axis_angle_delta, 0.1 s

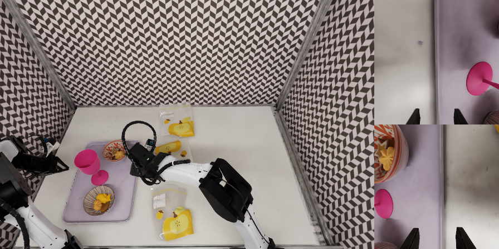R 313 130 77, 41 42 -81, 1 -89 -46, 34. L 316 454 75, 26 -41 -88, -1 -91 42, 34. Camera -102 -70 868, 64 1 -77, 0 -100 -1

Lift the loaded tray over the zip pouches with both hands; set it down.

right position: -0.4 0.3 -0.6; rotation: -0.76 0.65 0.07 1.4; gripper: 3.2
left position: -1.2 -0.7 -0.8; rotation: -0.53 0.85 0.00 4.4; gripper: 3.2
